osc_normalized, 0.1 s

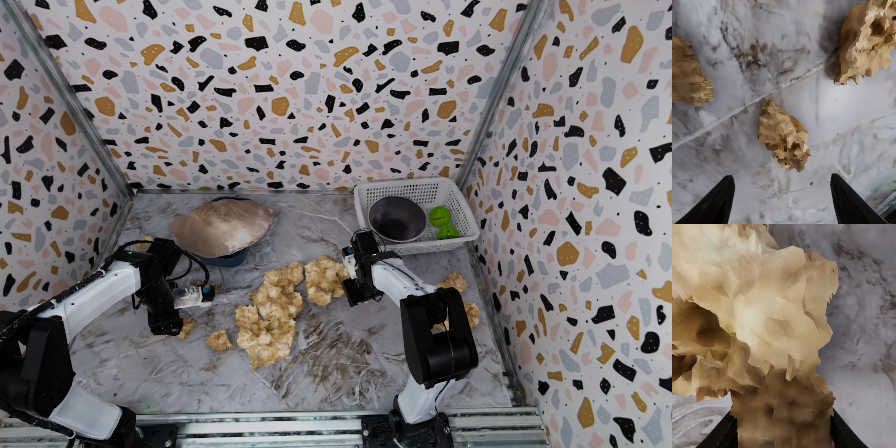R 330 -221 53, 23 10 -97, 37 -93 0, 50. L 261 249 76, -1 1 -100, -95 -32 0, 68. Camera -130 -106 930, 63 -6 -78, -5 -100 4

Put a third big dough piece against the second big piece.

[-0.007, 0.030, -0.018, -0.005, 0.004, -0.004, 0.84, 0.000, 0.000, 0.000, 0.000, 0.000, 0.000, -0.48]
